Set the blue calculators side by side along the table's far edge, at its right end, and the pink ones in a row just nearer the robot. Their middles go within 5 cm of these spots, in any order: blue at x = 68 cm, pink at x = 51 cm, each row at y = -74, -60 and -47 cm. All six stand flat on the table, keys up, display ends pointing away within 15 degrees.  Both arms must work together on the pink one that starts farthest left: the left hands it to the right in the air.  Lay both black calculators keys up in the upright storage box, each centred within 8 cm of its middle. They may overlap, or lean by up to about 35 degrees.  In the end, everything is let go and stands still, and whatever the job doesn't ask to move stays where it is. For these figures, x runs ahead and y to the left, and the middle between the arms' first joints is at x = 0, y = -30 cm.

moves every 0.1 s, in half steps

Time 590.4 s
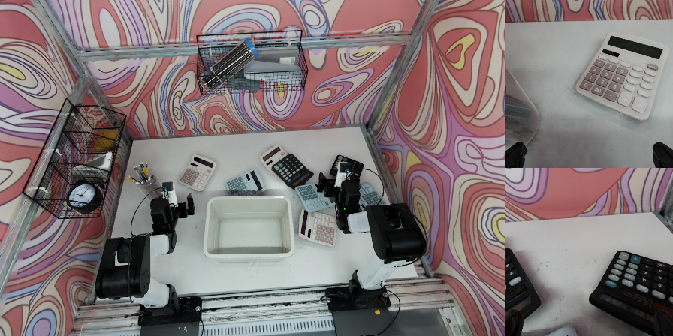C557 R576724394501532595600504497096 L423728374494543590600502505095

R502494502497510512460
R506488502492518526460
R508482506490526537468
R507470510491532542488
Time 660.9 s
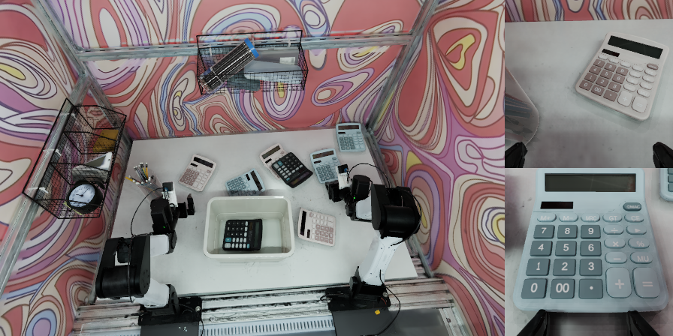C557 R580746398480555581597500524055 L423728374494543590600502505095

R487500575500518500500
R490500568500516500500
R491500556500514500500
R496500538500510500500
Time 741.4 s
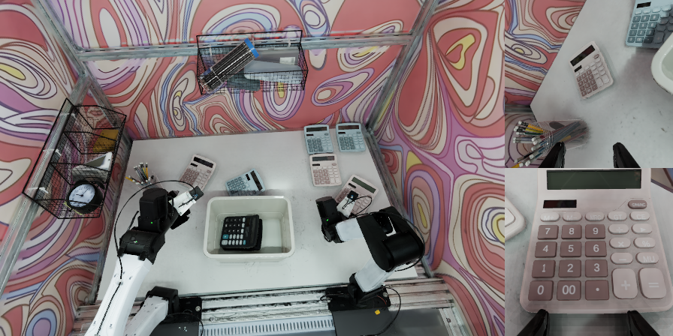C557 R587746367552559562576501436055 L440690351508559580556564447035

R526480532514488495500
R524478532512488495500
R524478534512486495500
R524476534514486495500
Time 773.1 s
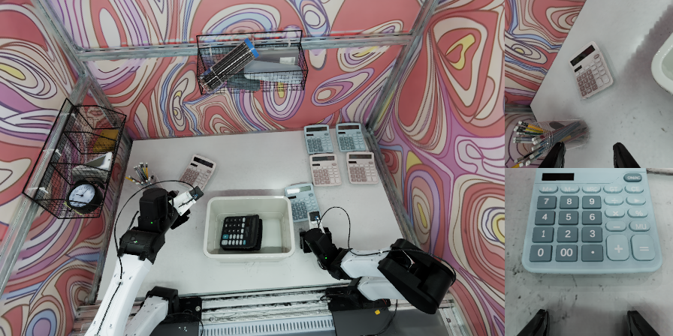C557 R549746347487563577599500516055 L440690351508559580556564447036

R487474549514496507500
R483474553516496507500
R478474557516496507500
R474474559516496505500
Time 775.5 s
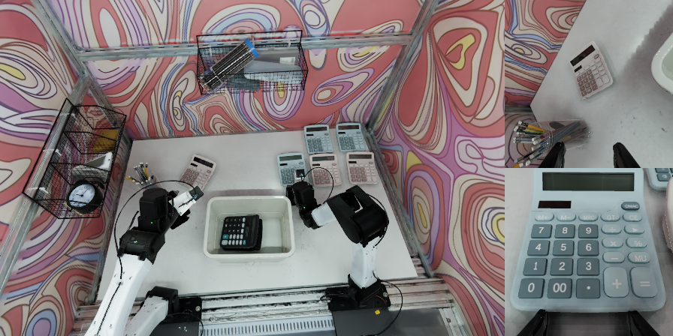C557 R540746395493555583600500509055 L440690351508559580556564447036

R491500582502504498500
R493502582
R495502582
R495502582
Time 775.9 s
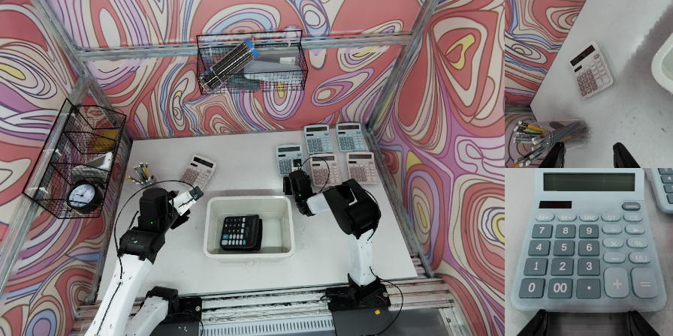C557 R539746407494555583600500507055 L440690351508559580556564447036

R495504582502502498500
R495504582
R495502580
R501504556
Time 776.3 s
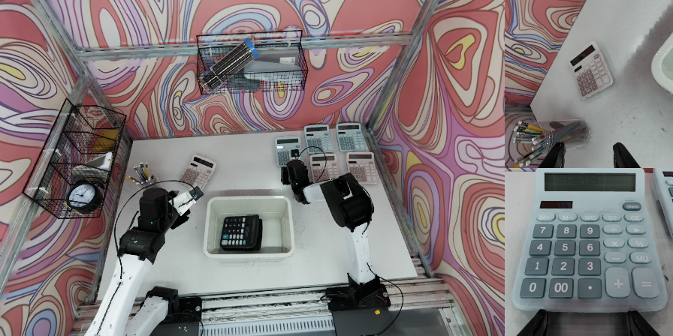C557 R537746418495555583600500506055 L440690351508559580556564447036

R501504552
R501504548502502498500
R499504554
R501504544
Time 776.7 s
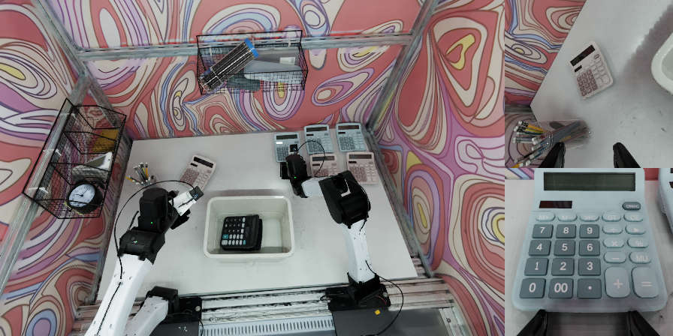C557 R537746424495555583600500506055 L440690351508559580556564447036

R502504538
R504504536
R504504536
R504504536
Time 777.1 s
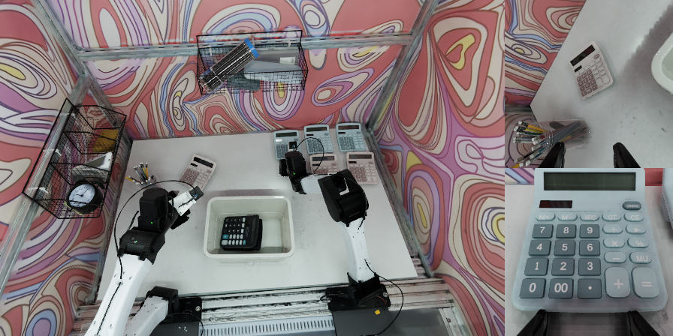C557 R536746427495556583600500506055 L440690351508559580556564447036

R504504534
R504504534
R504504530
R505504524
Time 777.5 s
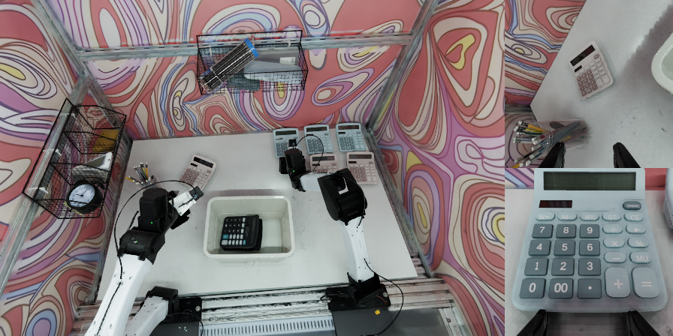C557 R536746430495556583600500506055 L440690351508559580556564447036

R505504520
R505504518
R505504518
R505504514
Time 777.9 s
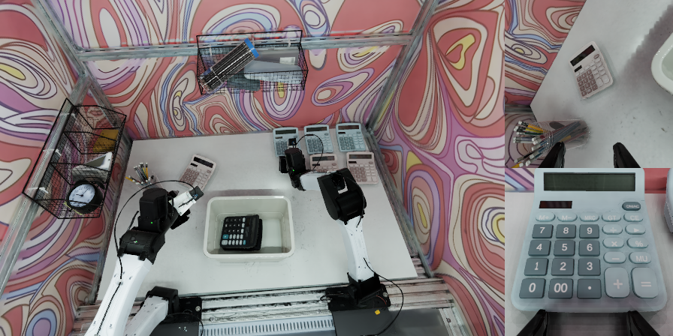C557 R536746432495555583600500506055 L440690351508559580556564447036

R504504508
R504504504
R502504502
R502504500
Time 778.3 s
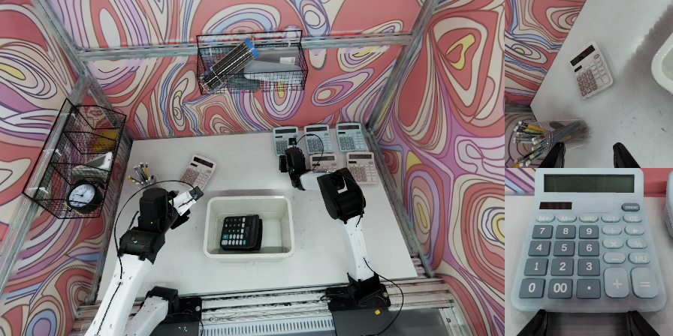C557 R536746432495554584600500506055 L440690351508559580556564447036

R502504498
R502504498
R503488476 L499504516495486492528
R505472456 L498510532489474483528
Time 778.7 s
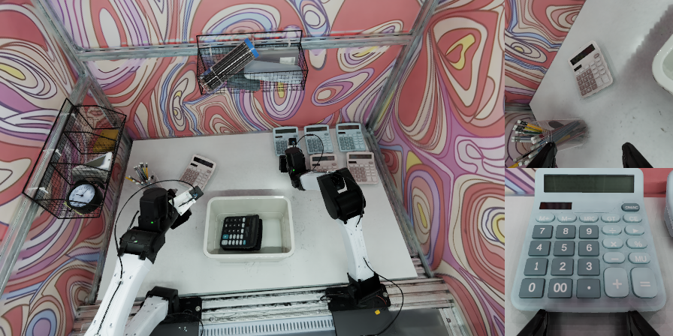C557 R537746432495554584600500506055 L439690352507560580558562448056

R516452437496502500500 L495510542487466481515
R522430429494504500500 L495506542489462479500
R524412435498504502500 L496506536491462479500
R526394443504506506500 L496496532495462482500
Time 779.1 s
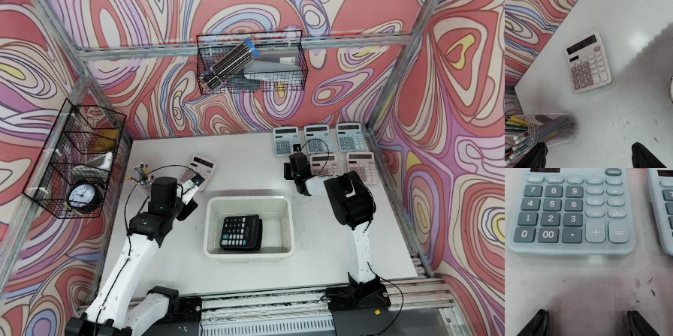C557 R542745419497562578600497506055 L440694359500566575571553453063

R527376454509506511500 L496500532493464482500
R529362460515506513500 L496508530491464483500
R521376477517506515500 L497508520493470488500
R522384473517506515500 L499508520493470488500
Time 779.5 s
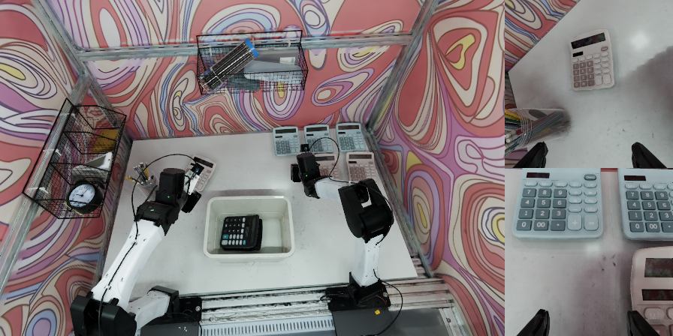C557 R547735411499564577600497504055 L440695364494569572581546463063

R522392467515504515500 L499510522493468488500
R527388454513504515500 L498512528493466486500
R518390469517504515500 L499512520495472490500
R518388469519504517500 L499512518495472490500
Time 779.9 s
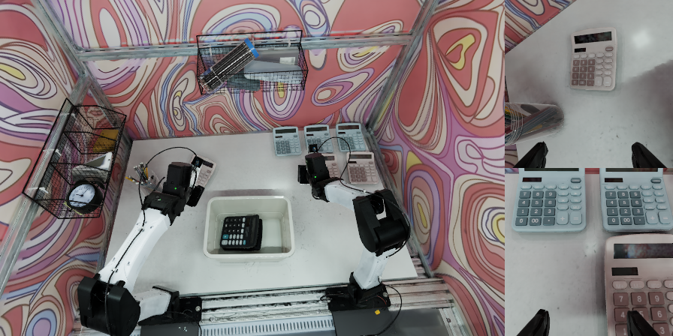C557 R553727404500565576600498502055 L440697368488572568588540473063

R520394463517504517500 L501512520495468490500
R529394450513504515500 L502514528493466490500
R520398465515502515500 L501514520495470492500
R518398463517502515500 L499516518495470492500
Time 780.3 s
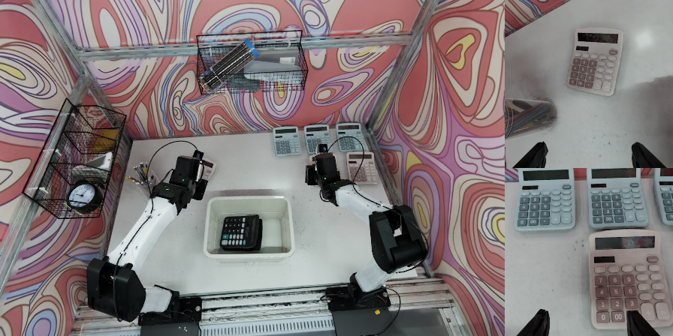C557 R558719397500565576600500500055 L442699372483575565592535484063

R521406455515502515500 L499518518495468492500
R528404444513502513500 L503520524495464492500
R519408459517502513500 L501518518494470494500
R519408457517500513500 L501520516494470494500
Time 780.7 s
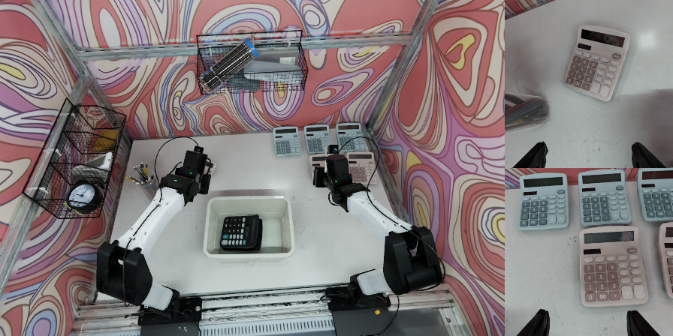C557 R563711390499565576600502499055 L443702376479576561595530495063

R521414451515500513500 L499520516494468494500
R528410440515500511500 L503524524496464494500
R519414453517500511500 L501524516494470496500
R517416451517500509500 L501526514496468496500
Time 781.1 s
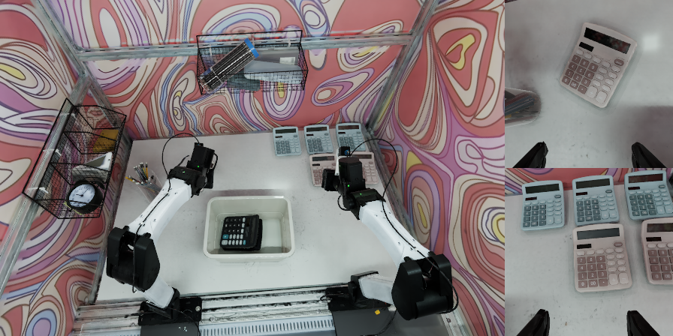C557 R568703382499564577600505497055 L444704380475578557596526507063

R521424447513500509500 L501524514496466496500
R530418438513500511500 L503526520496462496500
R521422449515500509500 L501526514496470498500
R506436470516498507500 L501536516496462496500
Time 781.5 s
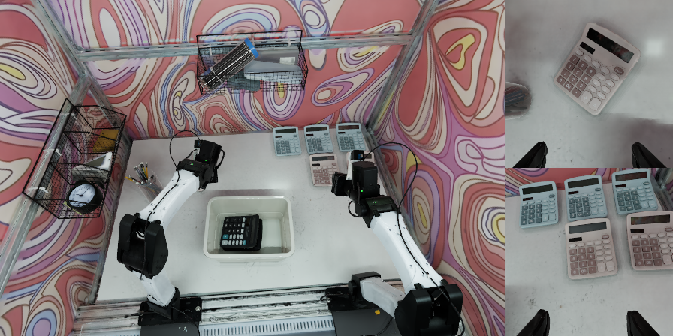C557 R574697373499564577600508494055 L446708385470580552595521523063

R491450489516496507500 L503542520496454496500
R490454499518496507500 L510550533498446494500
R488448503520496505500 L510560531498442494500
R490446505522498505500 L507564522498440494500
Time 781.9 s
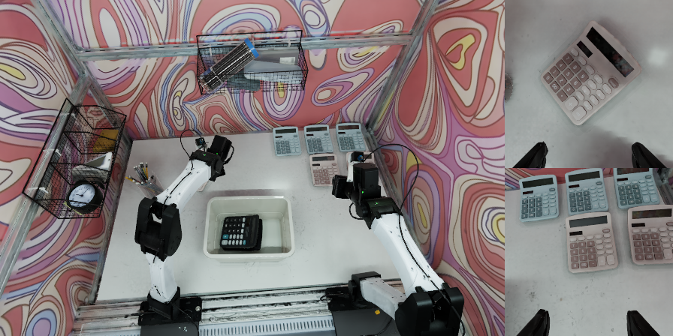C557 R574698372499566575600508495055 L449714392464581546590516542063

R490446505522498505500 L503562518500440494500
R494448508522500505500 L501560516502438496500
R494456508518500505500 L501560512502440496500
R493470510512500505500 L496546500498454502500
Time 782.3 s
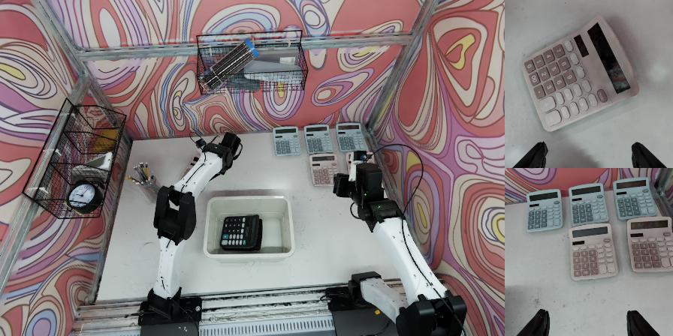C557 R574693372498561580599509496055 L453724400458583538573507568063

R496482508506500502500 L493544492498458502500
R496490506 L491540487498460504500
R496496502 L492540494498462504500
L491536487496472506500
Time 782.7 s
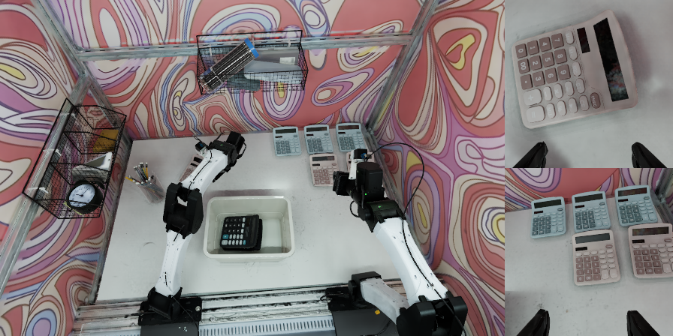C557 R573691373497558581599510496055 L454728402456583534561501579063

L489534481494478506500
L487530479492480507500
L491530485494480508500
L491534487494482508500
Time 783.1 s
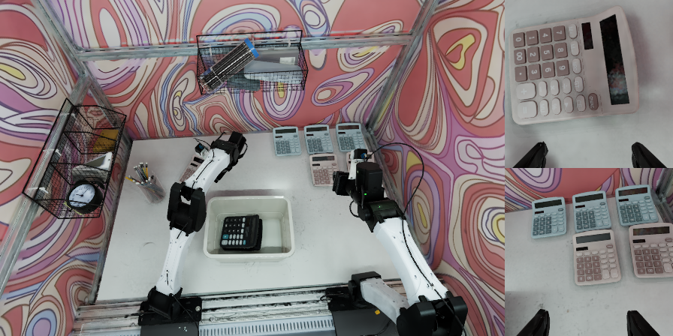C557 R573691373497558581599511496055 L454731404454584531552497585063

L489536481492482507500
L489534481492482507500
L491528483492486507500
L489524481490490507500
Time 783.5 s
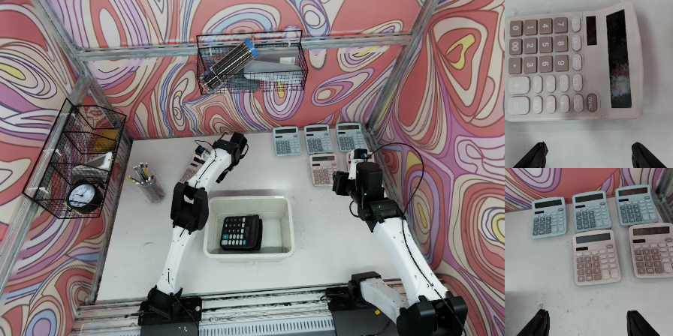C557 R573691373497558581599511496055 L455733404454584529546495589063

L487520477487494509500
L487518477487496509500
L487518477487498509500
L487520477487498511500
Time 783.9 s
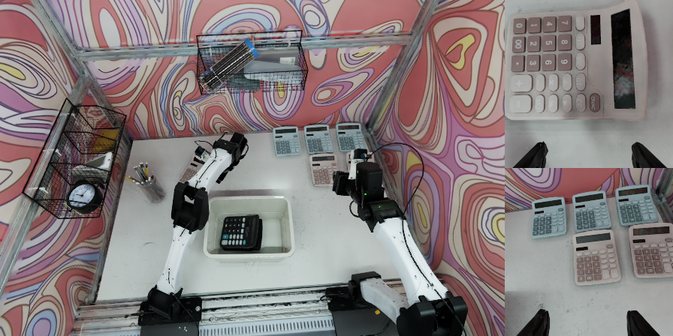C557 R573691373497558581599511496055 L454734404453584527544496590063

L489516481489498509500
L491512485492500507500
L494500494496500506500
L498494498
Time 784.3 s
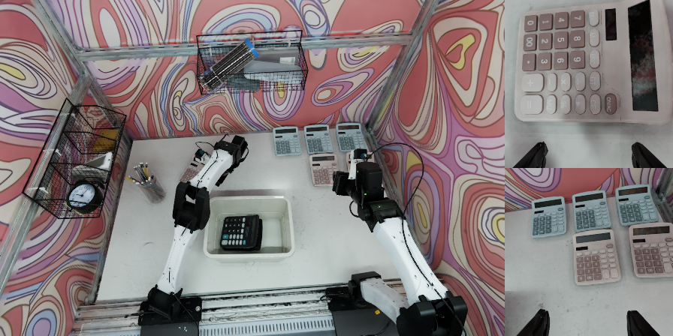C557 R573691373497559581599510496055 L453736401450583523543502590063

L500494500
hold
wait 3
L502514500
L502526498
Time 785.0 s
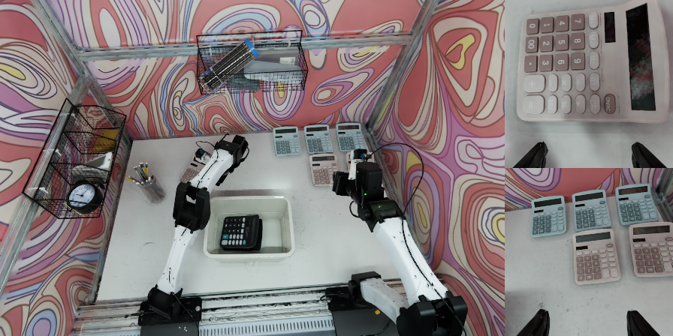C557 R573691373497559581599510496055 L453736401449583523544502590063

L504536498
L504544498
L506538504504498498500
L506538504
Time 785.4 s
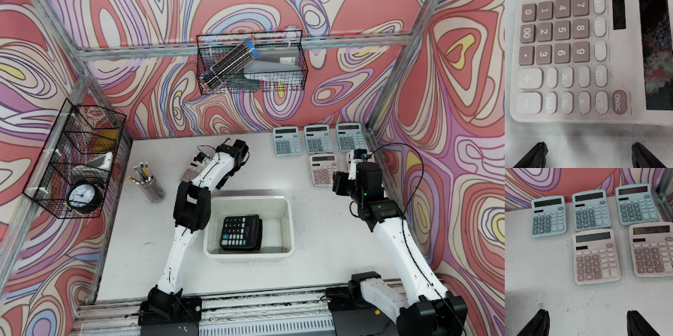C557 R573691373497559581599510496055 L453741400449583522543503590063

L506528506
L504520504
L489514509
L477510515
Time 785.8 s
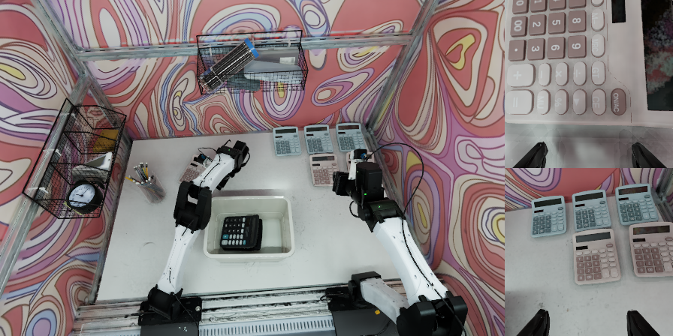C557 R573691373497559581599510496055 L454743401449583523543502590063

L461510512500512498500
L451506511500524500500
L441498510500536498500
L443488517502544494500
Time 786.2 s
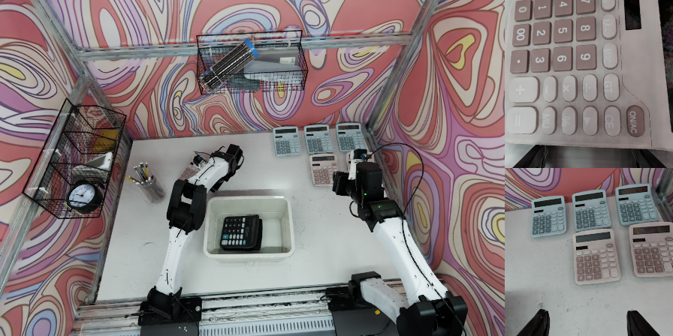C557 R573691373497559581599510496055 L447745400449582526551504586063

L446488525502550492500
L454488531504554492500
L476490533504542492500
L492488528504528492500
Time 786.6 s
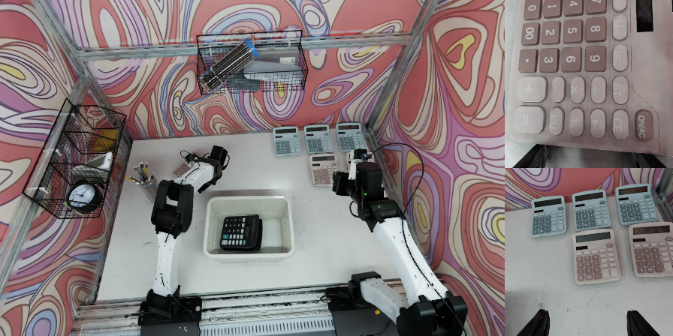C557 R573691373497559581599510496055 L439745401455583534566505575063

L513480513504518492500
L524470497504512492500
L522444495504510492500
L518420499504508492500
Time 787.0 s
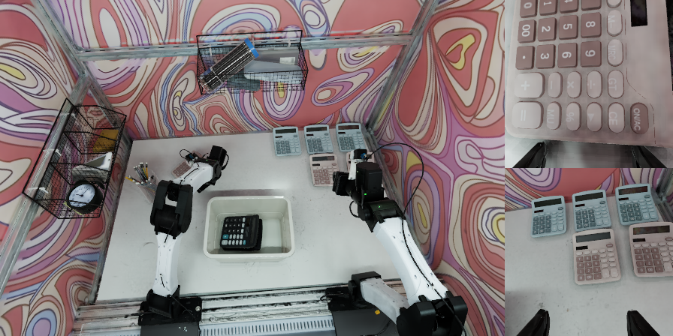C557 R573691373497559581599510496055 L439745400456583534569507572063

L516422503506506492500
L513430511508506493500
L513446511508506493500
L511460509508506493500
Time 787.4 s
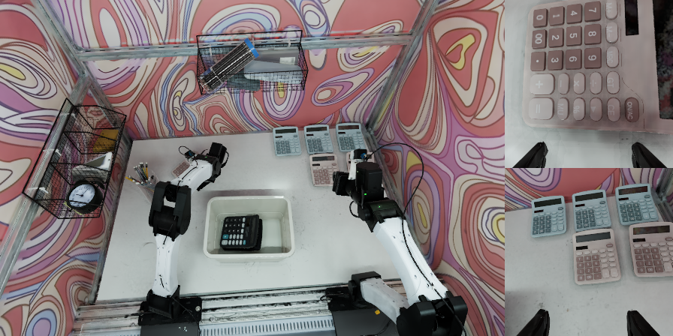C557 R573691373497559581599510496055 L439740400457584534569507572063

L513462511508506493500
L513460513510506493500
L511464513510504493500
L509474511508504495500
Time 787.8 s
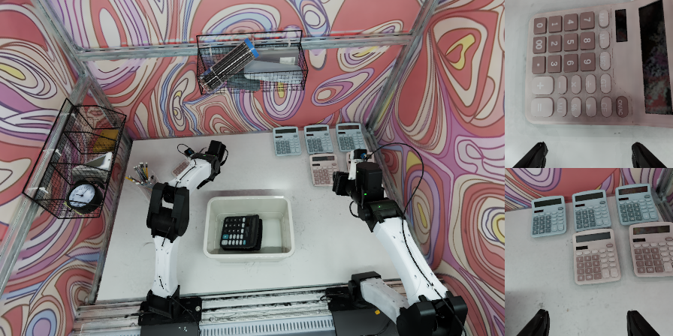C557 R573691373497559581599510496055 L440736400459584537570503571063

L505490508
L504504504
L502508502
L500508500
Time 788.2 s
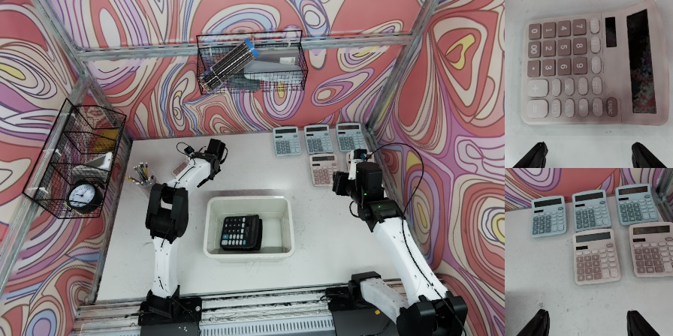C557 R573691373497559581599510496055 L441734401461583539571501570063

L498508498
L498508496
L498508496
L498508496
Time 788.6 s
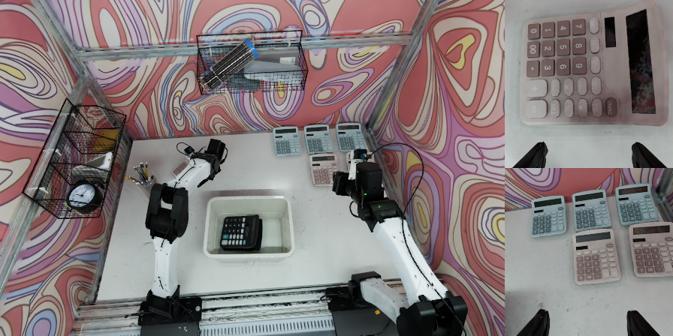C557 R573691373497559581599510496055 L441735401461583539571501570063

L498506496
L498506498
L498504498
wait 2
R484494505489496513491 L508488500493506510500
R467490508478494525491 L518474501489512519500
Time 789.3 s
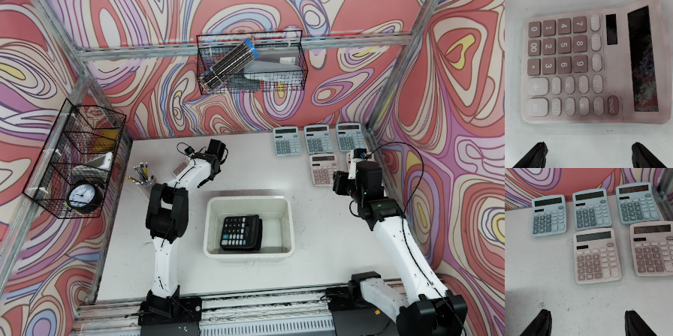C557 R572691373495560580599512497049 L442734401460583539572502569063

R451486511470494536495 L528468508486520533480
R446494505463494540500 L531474512483524543480
R442502496459494544500 L525494510479522553489
R438506492455492543500 L519504511478520557500
